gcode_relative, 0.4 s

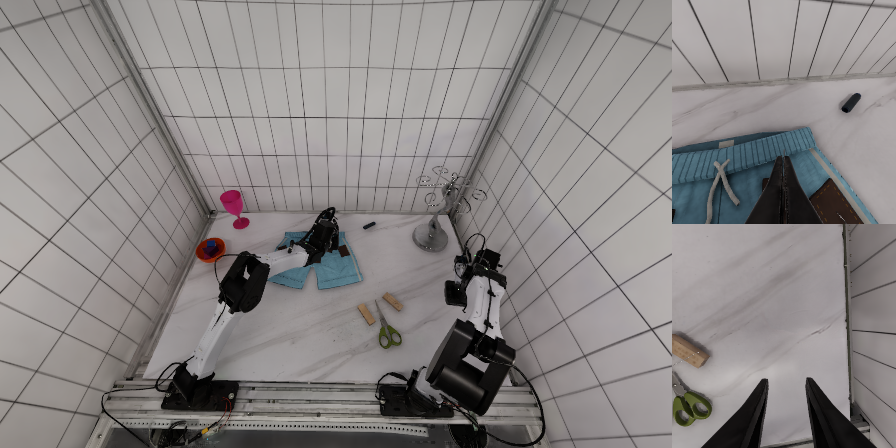R 261 -454 112, 29 -10 -95, -13 -99 6, 38. L 565 -45 54, 82 -20 -53, -17 -98 10, 0. Camera -124 -89 880, 67 2 -74, 2 -100 -1

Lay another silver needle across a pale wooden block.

T1 G91 G1 X0.0 Y0.0 Z0.0 A0.0 B0.0 C0.0 S39.1
T2 G91 G1 X-22.4 Y-12.1 Z30.3 A2.0 B2.3 C-3.5 S0.0
